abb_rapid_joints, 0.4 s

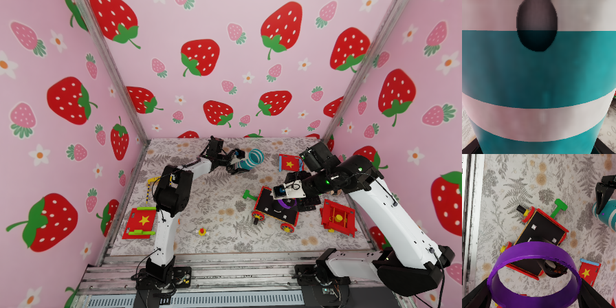R joints 34 73 94 -88 -8 -67, 188 -153 290, 24 34 -91, 94 15 30, 81. L joints -23 128 93 -1 56 52, 455 -33 137, 10 -94 -32, -94 1 -34, 73. Camera -132 66 863, 67 -2 -74, -2 -100 1
T_ROB_R: MoveAbsJ [34.3,72.6,93.6,-88.0,-8.0,-66.9], vmax, fine, tool0;
T_ROB_R: g_MoveTo 81.0;
T_ROB_L: MoveAbsJ [-23.0,127.7,92.7,-0.6,56.1,52.1], vmax, fine, tool0;
T_ROB_L: g_MoveTo 73.3;

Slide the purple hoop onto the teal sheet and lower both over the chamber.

T_ROB_R: MoveAbsJ [28.7,76.3,99.0,-88.4,-12.8,-50.1], vmax, fine, tool0;
T_ROB_R: g_MoveTo 70.2;
T_ROB_L: MoveAbsJ [-27.6,133.2,102.8,-10.7,52.1,57.2], vmax, fine, tool0;
T_ROB_L: g_MoveTo 68.5;
